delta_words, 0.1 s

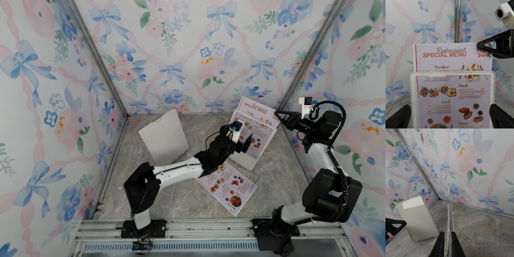R 386 532 525, -76 0 65, 58 44 69, 8. L 207 565 450, 65 2 76, 76 0 -65, 92. Camera 885, -1 77 64, 100 2 0

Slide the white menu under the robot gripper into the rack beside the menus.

R left 8 down 15 near 10 tipaway 4 tipright 2 close 8 L right 0 open 1
